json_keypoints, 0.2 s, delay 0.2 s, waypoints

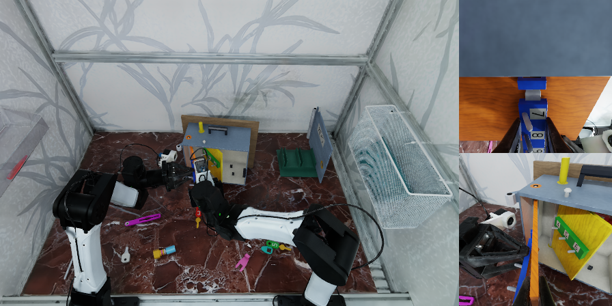R 344 33 198, 90 30 -32, 31 -95 0, 6. L 393 74 160, 18 -98 0, 0 0 100, 25. Camera -151 -43 902, 65 -2 -76, -1 -100 2
{"right": {"points": [235.6, -2.9, 235.6, 339.7, 44.9, 197.7, 347.8, 20.3, 197.8]}, "left": {"points": [371.5, 191.9, 159.9, 393.1, 73.9, 182.5, 393.0, 73.8, 137.3]}}

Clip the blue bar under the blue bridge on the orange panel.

{"right": {"points": [235.5, -2.9, 235.5, 340.6, 42.0, 197.5, 346.8, 23.0, 197.5]}, "left": {"points": [372.4, 192.1, 159.5, 395.7, 74.3, 169.7, 395.7, 74.3, 149.3]}}
